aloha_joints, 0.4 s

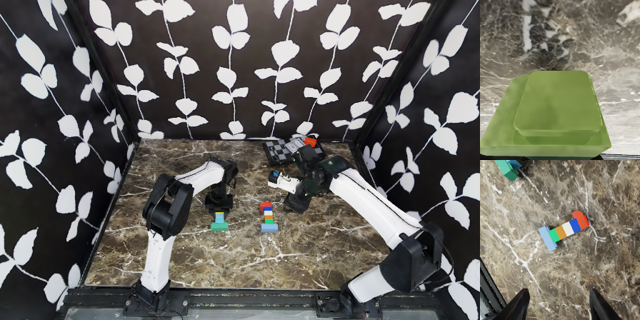R joints 29 89 82 -69 -11 -35, 272 -123 198, 12 29 -95, 90 -44 -2, 60. L joints -29 121 90 -72 7 -31, 289 121 51, -27 0 -96, 5 -100 -2, 31. Camera -125 52 898, 64 -1 -77, 0 -100 1
[-0.508, 2.120, 1.575, -1.263, 0.118, -0.542, 0.33, 0.511, 1.545, 1.433, -1.202, -0.198, -0.604, 0.64]

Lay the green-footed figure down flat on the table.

[-0.475, 2.225, 1.635, -1.297, 0.136, -0.461, 0.00, 0.511, 1.545, 1.433, -1.202, -0.198, -0.604, 0.66]
